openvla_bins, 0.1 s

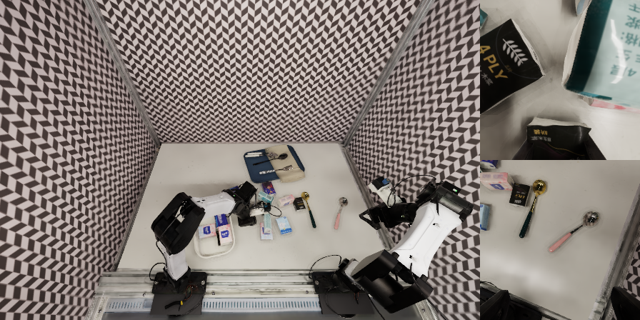R 468 181 690, -19 22 96, 92 -29 25, 89. L 51 272 898, 39 55 74, 14 76 -64, 34. Camera 885, -1 -63 -77

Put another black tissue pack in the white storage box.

128 128 128 128 128 128 255 128 124 124 128 129 128 75
